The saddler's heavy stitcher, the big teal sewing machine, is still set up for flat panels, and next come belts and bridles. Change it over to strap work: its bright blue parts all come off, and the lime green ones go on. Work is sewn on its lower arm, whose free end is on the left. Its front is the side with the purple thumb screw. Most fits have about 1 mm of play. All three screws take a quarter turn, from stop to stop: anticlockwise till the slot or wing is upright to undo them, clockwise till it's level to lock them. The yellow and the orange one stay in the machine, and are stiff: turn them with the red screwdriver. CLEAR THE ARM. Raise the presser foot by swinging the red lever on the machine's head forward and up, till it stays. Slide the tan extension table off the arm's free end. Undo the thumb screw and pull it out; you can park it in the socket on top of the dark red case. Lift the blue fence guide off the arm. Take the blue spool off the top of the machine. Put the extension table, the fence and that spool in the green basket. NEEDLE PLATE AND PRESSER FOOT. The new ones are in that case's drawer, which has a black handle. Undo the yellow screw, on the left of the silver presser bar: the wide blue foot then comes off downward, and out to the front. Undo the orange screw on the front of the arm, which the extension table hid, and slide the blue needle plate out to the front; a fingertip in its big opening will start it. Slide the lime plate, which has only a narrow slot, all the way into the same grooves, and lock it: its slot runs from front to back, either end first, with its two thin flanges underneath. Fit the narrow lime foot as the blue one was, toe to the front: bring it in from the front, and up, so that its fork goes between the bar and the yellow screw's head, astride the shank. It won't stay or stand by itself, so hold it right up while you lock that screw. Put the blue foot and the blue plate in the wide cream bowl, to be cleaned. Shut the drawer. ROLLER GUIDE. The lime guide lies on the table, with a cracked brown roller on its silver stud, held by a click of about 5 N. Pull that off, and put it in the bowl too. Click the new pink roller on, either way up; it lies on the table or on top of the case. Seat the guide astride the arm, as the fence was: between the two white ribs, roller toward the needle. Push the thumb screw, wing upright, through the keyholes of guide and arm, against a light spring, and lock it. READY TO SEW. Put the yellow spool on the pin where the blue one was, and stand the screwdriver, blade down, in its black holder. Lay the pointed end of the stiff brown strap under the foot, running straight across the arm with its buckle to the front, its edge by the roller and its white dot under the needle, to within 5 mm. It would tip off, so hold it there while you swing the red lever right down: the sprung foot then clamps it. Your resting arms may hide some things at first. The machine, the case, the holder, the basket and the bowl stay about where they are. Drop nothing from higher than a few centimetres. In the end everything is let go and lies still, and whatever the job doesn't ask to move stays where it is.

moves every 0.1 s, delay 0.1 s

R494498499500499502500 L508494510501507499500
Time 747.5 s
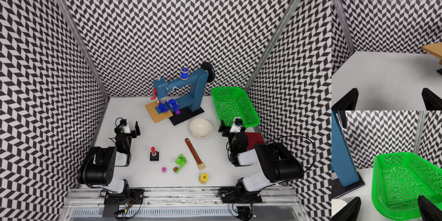C551 R591683376515509599599502485091 L435685377494512599600499506090

R487496499500497505500 L516488521501515499500
R478492497499496509500 L523482529502521498500
R469487496500494513500 L528479531503525498500
R463486495499494517500 L530483524501526499500
R461489495497494519500 L529486519500526499500
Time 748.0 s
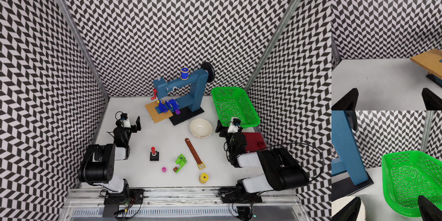C551 R582680374506510599599511493091 L441678387515508599599497486090

R470494496496496516500 L524490513500522500500
R470498496495496517500 L522489511500522500500
R467500496494496519500 L522489510500522500500
R470499497495496517500 L518488509501519500500
R468496498496496518500 L517486507502520500460
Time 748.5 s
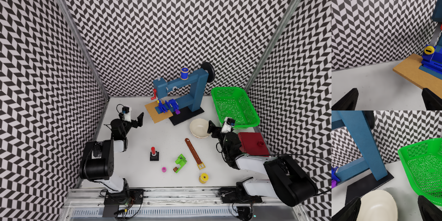C551 R566680371492517598595530502091 L448673392539506592592496462090

R467497498496497519500 L517486505501521500460
R469496498497497517500 L514487505501519501473
R467498499496497517500 L514484503502520501494
R466501499495497518500 L514485501502521501500
R468501499495497516500 L512488500501518501500
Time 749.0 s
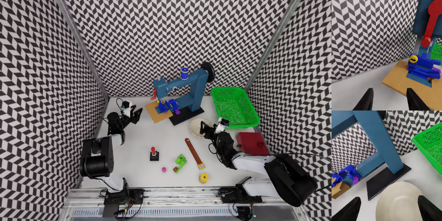C551 R554680370483519597588547506091 L452667394556504583583496444046

R465500498495496518500 L511486498501519501500
R464499498495496519500 L510485496501521501500
R467498499496497517500 L508487496501519501500
R465496497496496518465 L506487494502520501500
R463493497497496520465 L507487491501521500500
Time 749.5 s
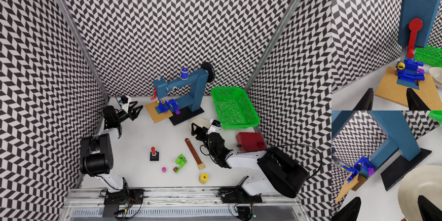C551 R539683367470523593576564509075 L455660394574502568568498426046

R467491497498497518481 L505488492501519500500
R464490497498496519500 L506487492501518501500
R462488496497496521500 L508487492501518501500
R467488498498497519500 L507491494500515500500
R464489496497496520500 L514495500500511500500
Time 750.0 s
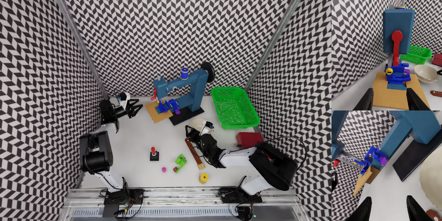C551 R526684365460522589564577510056 L457654392585500552552500415046

R462489496497495521500 L521500505499508500500
R465490496497496519500 L521500508499505500500
R461490495497495520500 L516499506499504500500
R459489495497494521500 L507499504
R463490496497495519500 L501499504
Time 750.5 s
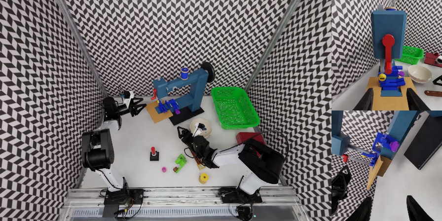C551 R511684362449519584545589508056 L463654392590500545545500410046

R461490495497494520500 L501500504
R458489495496494521500 L501499504
R462490496497494519500 L501499504
R460490494496493520500 L501500503
R459490494496493521500 L501501502
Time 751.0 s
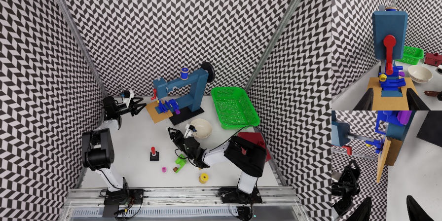C551 R497684360441513580527596505056 L462654393590500545545499411046

R463490495496494519500
R464490495496493518500
R469490497497494516500
R470491499497495515500
R477493498498495511500
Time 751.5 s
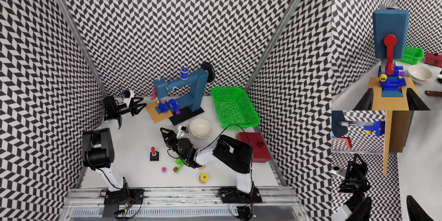C551 R484683360434505575508600500056 L463654393590501544544499410046

R484494502499497508500
R488494507500498506500
R489495509500498505500
R491497509500499503500
R493498509
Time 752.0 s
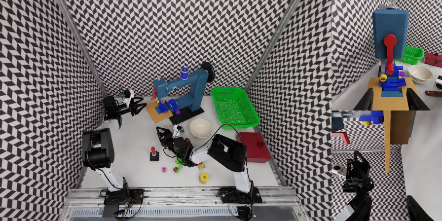C551 R479682361432502573502600499056 L463654393590501544544499410046

R493499511
R493501511
R494504509
R496505506
R497505503
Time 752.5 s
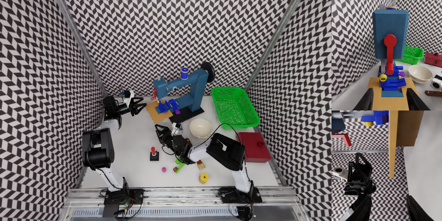C551 R477681364432500573501600500056 L463654393590501544544499410046

R497504502
R497504502
R497503502
R497503502
R499502502
hold
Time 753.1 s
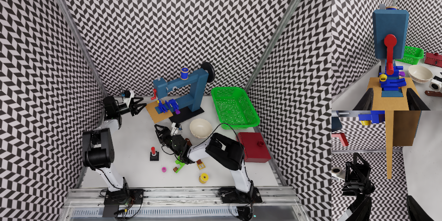C551 R477682364432501573501600499056 L463654393590501544544499410046

hold
hold
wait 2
R496499506500502502500 L513499505501499500500
R494499511500504502500 L523499510502498500500
R494499512500504502500 L523499510
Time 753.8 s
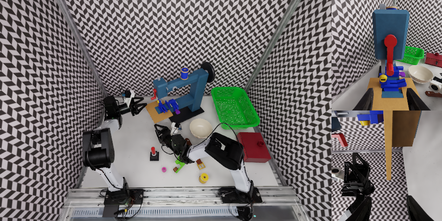C551 R475682365432500573500600499056 L466654394590501544544500410046

R496500514500505501500 L519500511
R496500517500507501500 L513499512502497500500
R498501515500507501500 L508499510502498500500
R499501515500507500500 L510499508
R500502513499507499500 L509499507
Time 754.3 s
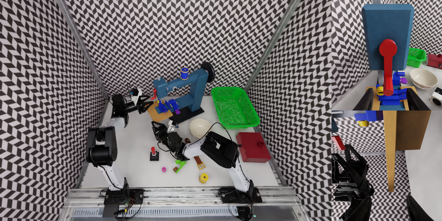C551 R472681370435499576498600500056 L473654397589500545545501411046

R498501514499507499500 L509499507
R500502511499505499500 L507499505
R501503510499505499500 L502501504
R501505510499505499500 L500501502
R500504510499505499500 L499501502
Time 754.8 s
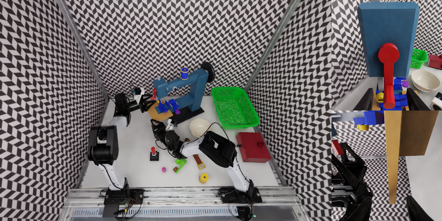C551 R470681374439499579498600500056 L476654399589500545545501411046

R500502510500505499500
R500502510500505499500
R501502508500504499500
R503503505500504499500
R504503503500503499500
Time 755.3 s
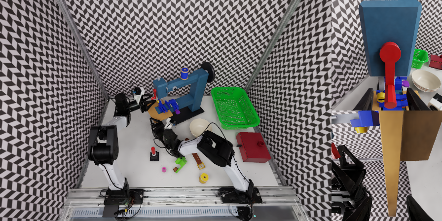C551 R469681376441499581498600500056 L476654399589500545545501411046

R503502503
R503502502
R503501502
R502501502
R502501501
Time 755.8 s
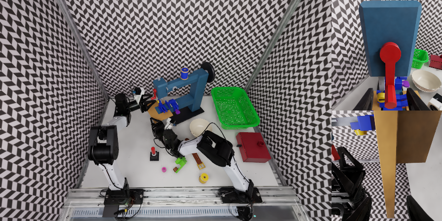C551 R470682377442499582498600500056 L476654399589500545545501411046

hold
hold
hold
L500500500500499500471
L500500500500500500471
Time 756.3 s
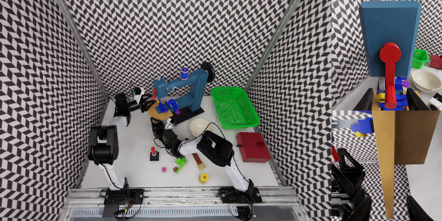C551 R470682377443499582498600500056 L476654399589500545545502411033

L500500500500500500484
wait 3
L501500496493500497500
L503500493487500494500
L504499490481500491500
L506499488477500489500
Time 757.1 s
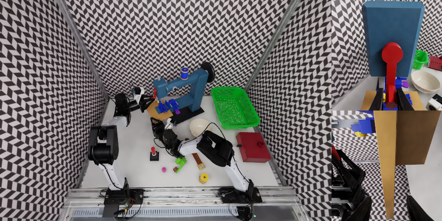C551 R470682377443499582498600500056 L476654399589500546546495411018

L507497485475500487500
L507493484475500487500
L506491483475501487500
L508490481476502487500
L509489479476503486500
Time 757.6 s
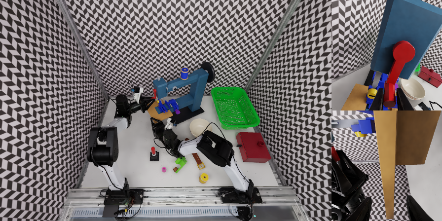C551 R470682377443499582498600500056 L476655398587500549546467418018

L510487478476504486500
L510486477476504486500
L510484477476505487500
L510482477477505487500
L510481477477505487500
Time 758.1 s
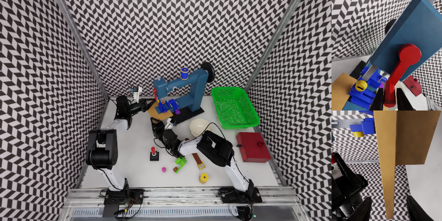C551 R470682377443499582498600500056 L478654396587501550539436434018

L510479477478505486500
L511477477479505486500
L510475478480504486500
L510473478480504486500
L510472478483504487500
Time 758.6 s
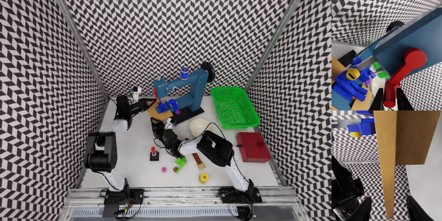C551 R470682377443499582498600500056 L479653394587503550528414458018

L509472479486505488500
L508471481489504490500
L508471481491504491500
L508470482493504491500
L508469483493504491500
